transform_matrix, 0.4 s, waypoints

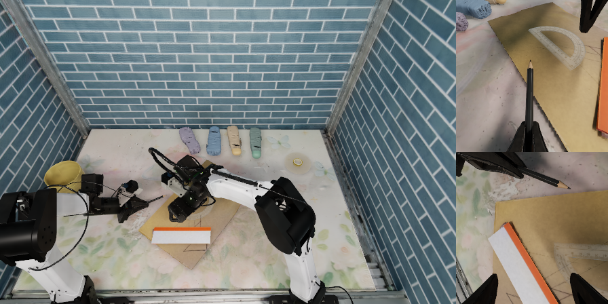R 274 71 87, 0 50 -86, 78 -54 -32, 75. L 325 209 46, 34 -77 -54, -92 -40 0, 7. Camera -140 -72 862, 66 -2 -75, -2 -100 1
right matrix: 0.623 0.782 -0.003 0.274 0.676 -0.537 0.505 0.071 0.393 -0.316 -0.863 0.087; gripper: 0.075
left matrix: 0.212 -0.917 0.337 0.325 -0.491 -0.398 -0.775 0.209 0.845 -0.001 -0.535 0.046; gripper: 0.007

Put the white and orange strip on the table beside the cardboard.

right matrix: 0.070 0.997 0.021 0.233 0.997 -0.071 0.026 0.069 0.027 0.020 -0.999 0.070; gripper: 0.076
left matrix: 0.221 -0.919 0.326 0.323 -0.481 -0.394 -0.783 0.208 0.848 0.016 -0.530 0.046; gripper: 0.000
